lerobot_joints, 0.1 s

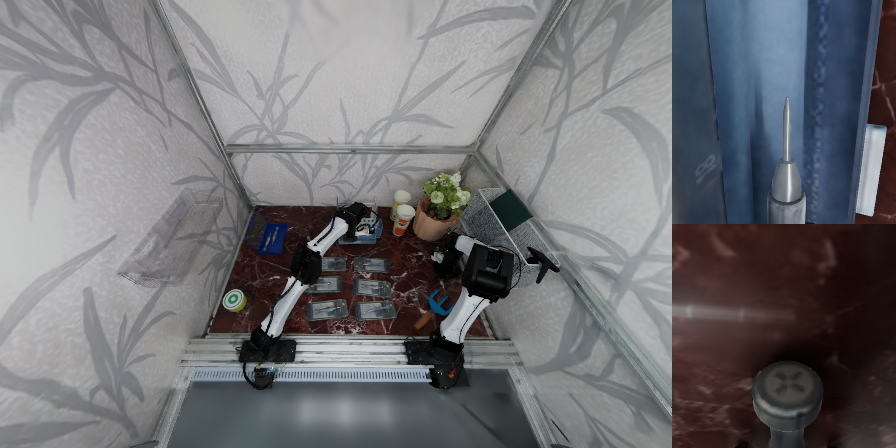R joints -21 115 73 -60 5 -24, 282 -424 14, -21 -2 -98, 8 -100 1, 33. L joints -35 153 147 -63 -6 57, 497 -16 60, 36 -12 -93, -93 -2 -36, 14. Camera -111 53 895, 63 1 -77, 1 -100 0
{"right_j1.pos": -20.6, "right_j2.pos": 114.8, "right_j3.pos": 73.0, "right_j4.pos": -59.7, "right_j5.pos": 5.4, "right_j6.pos": -24.1, "right_grip.pos": 35, "left_j1.pos": -34.9, "left_j2.pos": 152.6, "left_j3.pos": 147.2, "left_j4.pos": -63.3, "left_j5.pos": -6.3, "left_j6.pos": 56.5, "left_grip.pos": 15}

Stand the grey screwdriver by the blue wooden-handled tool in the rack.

{"right_j1.pos": -20.6, "right_j2.pos": 114.7, "right_j3.pos": 72.6, "right_j4.pos": -59.4, "right_j5.pos": 5.4, "right_j6.pos": -24.1, "right_grip.pos": 23, "left_j1.pos": -34.8, "left_j2.pos": 152.9, "left_j3.pos": 146.7, "left_j4.pos": -62.4, "left_j5.pos": -6.0, "left_j6.pos": 56.8, "left_grip.pos": 8}
